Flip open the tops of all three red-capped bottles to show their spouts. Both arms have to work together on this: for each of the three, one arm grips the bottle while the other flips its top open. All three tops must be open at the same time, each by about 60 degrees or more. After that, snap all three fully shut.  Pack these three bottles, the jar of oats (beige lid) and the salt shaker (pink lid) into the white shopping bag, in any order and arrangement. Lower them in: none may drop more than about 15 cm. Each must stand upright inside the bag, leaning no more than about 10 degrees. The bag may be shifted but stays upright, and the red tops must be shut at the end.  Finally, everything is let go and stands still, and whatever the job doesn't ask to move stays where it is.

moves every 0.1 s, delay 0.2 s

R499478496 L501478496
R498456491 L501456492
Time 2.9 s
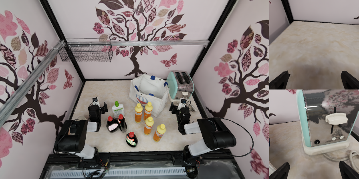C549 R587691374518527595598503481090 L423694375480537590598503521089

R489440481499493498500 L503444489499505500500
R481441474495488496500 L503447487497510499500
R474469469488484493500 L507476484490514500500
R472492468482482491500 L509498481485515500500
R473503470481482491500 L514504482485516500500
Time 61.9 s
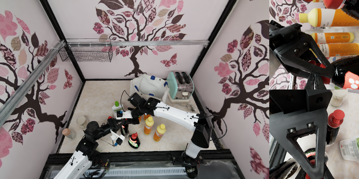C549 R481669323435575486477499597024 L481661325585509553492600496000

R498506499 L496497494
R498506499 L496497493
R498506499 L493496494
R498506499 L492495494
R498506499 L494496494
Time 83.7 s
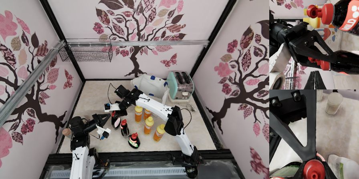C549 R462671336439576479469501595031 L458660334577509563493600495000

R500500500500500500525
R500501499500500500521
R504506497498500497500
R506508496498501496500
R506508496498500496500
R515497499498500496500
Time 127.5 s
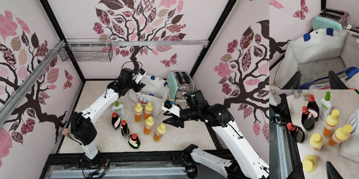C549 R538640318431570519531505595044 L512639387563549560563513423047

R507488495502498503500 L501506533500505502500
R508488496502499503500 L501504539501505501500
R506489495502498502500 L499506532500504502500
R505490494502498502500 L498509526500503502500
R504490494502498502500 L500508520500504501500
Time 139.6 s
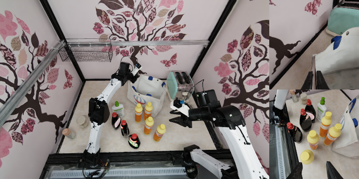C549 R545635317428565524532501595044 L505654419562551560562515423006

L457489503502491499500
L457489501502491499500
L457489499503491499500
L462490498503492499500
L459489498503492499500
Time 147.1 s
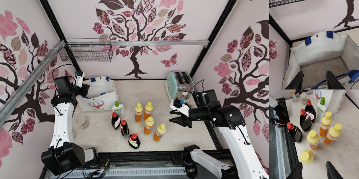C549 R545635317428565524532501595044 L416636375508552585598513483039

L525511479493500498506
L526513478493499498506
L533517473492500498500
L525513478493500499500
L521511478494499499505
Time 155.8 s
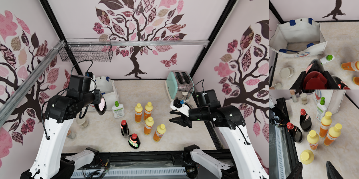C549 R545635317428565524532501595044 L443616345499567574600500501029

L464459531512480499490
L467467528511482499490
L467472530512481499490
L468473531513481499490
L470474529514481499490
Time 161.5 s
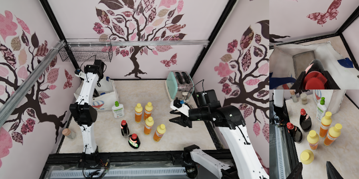C549 R545635317428565524532501595044 L409649389432569525523488597029

L478527478487489509490
L482524480487492509490
L484524480487493508490
L484520480486494508490
L484516479487495508490
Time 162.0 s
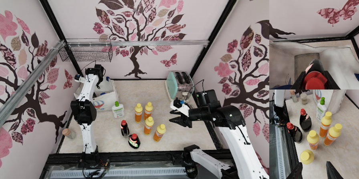C549 R545635317428565524532501595044 L404659388429569514510490599029

L485512479486496508490
L487513478486496508490
L489511478486497507490
L489513478486497507490
L489513477485497507490
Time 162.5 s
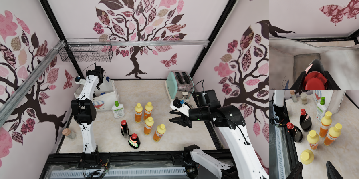C549 R545635317428565524532501595044 L403663388429569513508489599029

L489509477486497507490
L489506477486497507490
L489505477486498507490
L489504476486498507490
L489504476485498507490
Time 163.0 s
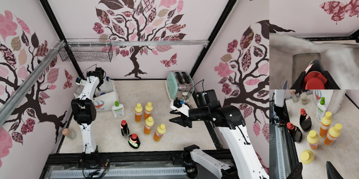C549 R545635317428565524532501595044 L402666389428569513507489599029

L489502476485498507490
L490500477486498507490
L492501479487498506490
L495502482489499504490
L498504486491499502490
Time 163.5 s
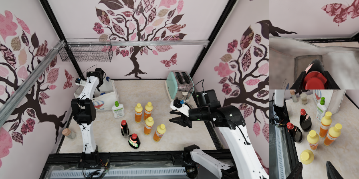C549 R545635317428565524532501595044 L401666387426567510506493600029

L500505490493500501490
L500504493495500500490
L500503496496500500490
L501502498
hold
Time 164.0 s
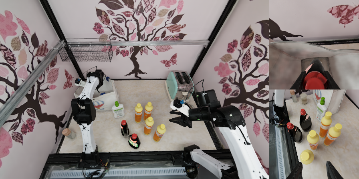C549 R545635317428565524532501595044 L400666383424565504505500600029

hold
L501499502
L501498502
L501498502
L501498502
L500498502
hold
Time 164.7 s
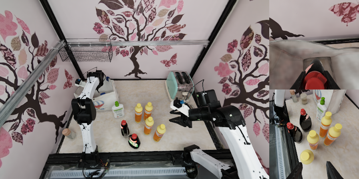C549 R545635317428565524532501595044 L400667382424565502505503600029

hold
hold
hold
L500501500500500500516
L501500500500500500516
L500500500500500500514
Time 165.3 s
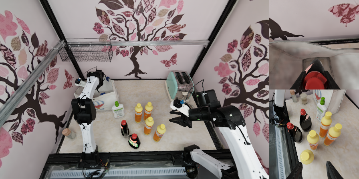C549 R545635317428565524532501595044 L400667383424565503505502600029

L504507499499500497500
L505510498499501495500
L505511498499501495500
L505497498501501496500
L505479500504500497500
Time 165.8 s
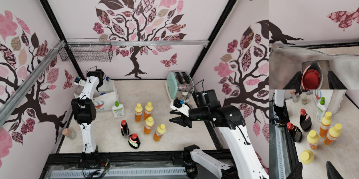C549 R545635317428565524532501595044 L398665383421561503505501600044

L506462499507502498500
L507453498507503499500
L519456489502511499500
L531455483500518499500
L528467484498516499500
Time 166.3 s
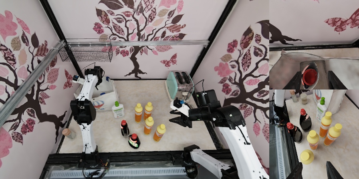C549 R545635317428565524532501595044 L399656384422562508506494600044

L518480491499511498500
L506497499498505498500
L502507502496502498500
L501508502497502499500
L501507502497501499500
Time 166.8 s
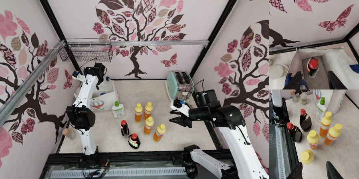C549 R545635317428565524532501595044 L407644379424562520520493598044

L501507502
L500505502
L500504502
L500502502
hold
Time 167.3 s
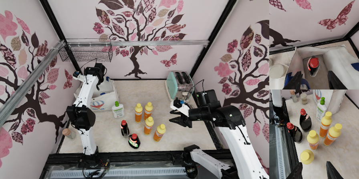C549 R545635317428565524532501595044 L407646379425563519521495598044

hold
hold
L499498500
L500498500
hold
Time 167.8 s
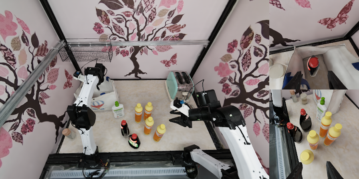C549 R545635317428565524532501595044 L407646380425563519521496598044

hold
hold
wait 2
L511496493499508499500
L523491486497517498500
L533487479497524498500
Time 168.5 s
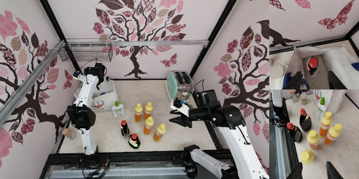C549 R545635317428565524532501595044 L407646380425563519521496598044

L539476478500528497500
L539476479502529497500
L536482481500529497500
L536490481499529497500
L536492482499530498500
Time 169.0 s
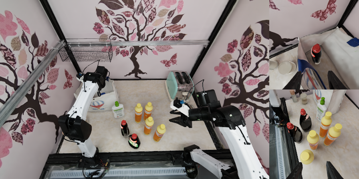C549 R545635317428565524532501595044 L418642370434566535547500588044

L536494481499530498500
L535492480500530498500
L534493480501530497500
L534495479501531497500
L534497479502531497500
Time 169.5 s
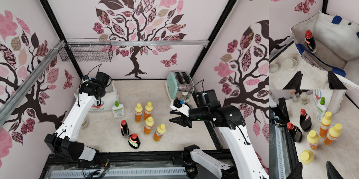C549 R545635317428565524532501595044 L429640360451570552574502567044

L535497479502531497500
L535498479502531498500
L535499480503531498500
L535501479503531498506
L535501479503531497506
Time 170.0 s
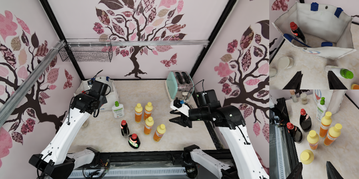C549 R545635317428565524532501595044 L440640350473572565593502537044

L535500479504532497505
L535501479504532496500
L535503478504532496500
L536503478504532496500
L537504479504532497500
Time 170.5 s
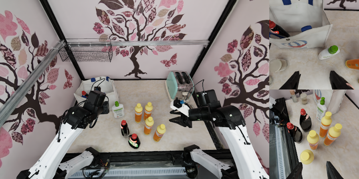C549 R545635317428565524532501595044 L449643340498572569600500502051

L537505480505532497500
L537507480505532496506
L536507480505532496506
L537507481506532495500
L538508482506533495500
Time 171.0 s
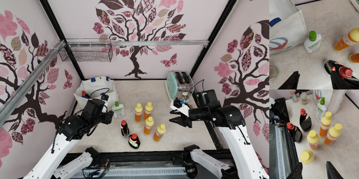C549 R545635317428565524532501595044 L459648330523573564595499468055

L538510484506532495500
L536508487507529495500
L532505490507525495500
L528503493507522495500
L525500495507518494500
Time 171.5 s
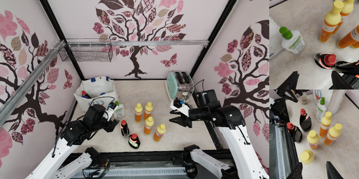C549 R545635317428565524532501595044 L468655323542573553579499439057

L522499497507516494500
L520498497507514494500
L518497498506512494500
L518497498506511494500
L518498498506511494500
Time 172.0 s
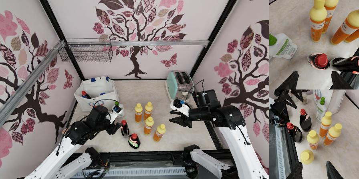C549 R545635317428565524532501595044 L473659321550573547568499427057

L517498498506511494500
L514496498505509495500
L512493499505507494500
L511492500505506494500
L511492500505505495500
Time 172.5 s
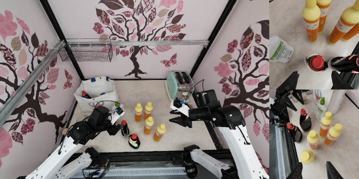C549 R545635317428565524532501595044 L475661321554572544563500422057

L510493500505505495500
L509493500505504495500
L508494500504504495500
L506495500503503497500
L504495500502502498500
